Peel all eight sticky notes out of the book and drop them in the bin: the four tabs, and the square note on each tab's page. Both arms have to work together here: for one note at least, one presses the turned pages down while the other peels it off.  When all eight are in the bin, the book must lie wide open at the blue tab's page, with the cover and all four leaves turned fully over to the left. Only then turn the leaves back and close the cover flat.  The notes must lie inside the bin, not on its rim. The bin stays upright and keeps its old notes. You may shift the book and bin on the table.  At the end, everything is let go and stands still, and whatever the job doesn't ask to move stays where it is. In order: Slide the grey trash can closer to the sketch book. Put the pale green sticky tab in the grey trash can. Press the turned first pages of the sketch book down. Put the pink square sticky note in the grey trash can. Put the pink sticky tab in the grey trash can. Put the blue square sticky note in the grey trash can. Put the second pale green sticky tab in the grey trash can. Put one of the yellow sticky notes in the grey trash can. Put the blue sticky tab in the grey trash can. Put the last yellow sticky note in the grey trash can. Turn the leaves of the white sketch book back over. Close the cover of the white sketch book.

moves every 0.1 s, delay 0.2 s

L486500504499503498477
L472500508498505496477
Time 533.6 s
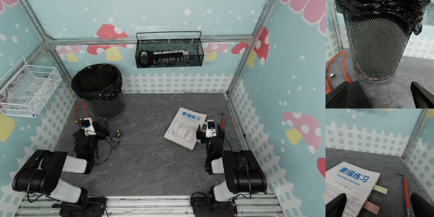C552 R565692372511515598598483492094 L412686376498506600599489503094

L461499512497508494488
L477496512498510495500
L484498513498514494477
L483502513497516493477
L473502514496516492487
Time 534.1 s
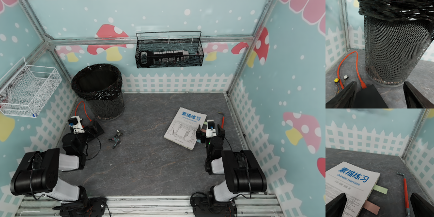C552 R565692372511515598598483492094 L398685379498508600599485503066

L480500510497513494500
R501500501499504503500 L484498510498515494477
R502501502497507507500 L482501511497515493477
R503500503496510509500 L472501514496515492487
R503495505498509508500 L479500510497512493500
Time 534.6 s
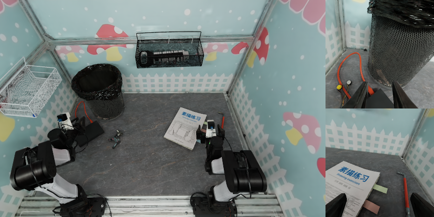C552 R565693372512517598598483491094 L386685384510511599597478492033

R504493506498511510493 L486501515497513493483
R506496506497513511493 L488503522496513493483
R505496506497514512500 L484502528496512493491
R506497505497515512495 L488502533497509494500
R506498504496515512495 L496503536497507494500
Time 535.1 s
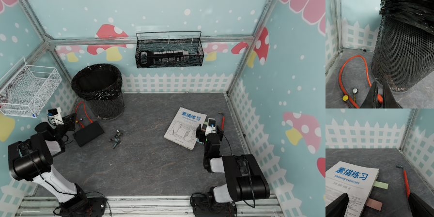C552 R565693373520524595598493482087 L375685391522512597594470482009

R506498503496515512500 L502505540497506495500
R505496503497512509500 L505505531497505496500
R505496502497512509500 L508503533497504497500
R505496502497513510500 L506503536497503497500
R504495503497514511500 L505503544498503497500
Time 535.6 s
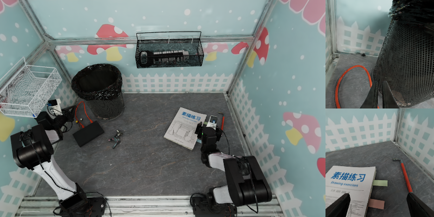C552 R566694375529533590595503468083 L371685405529513595591466477009

R503494503499511509500 L504505534498502497500
R504495502498512509492 L504507534497501497500
R504496501498512509492 L504506536497501497500
R503494503497514510500 L504503545498501497500
R502494503498511508500 L505504535498501498500
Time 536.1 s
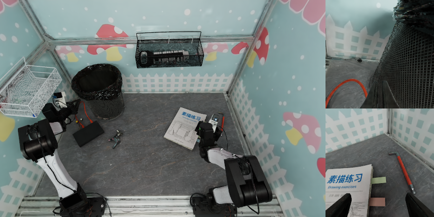C552 R567695375535541584590510457079 L373686417533513593589464473009

R503498502496514510500 L510506524497501498492
R504503501494516513500 L515507516497500498492
R504503502492519515492 L521505511498500498500
R505503501492521516492 L525504507
R505506499491522516492 L529503503
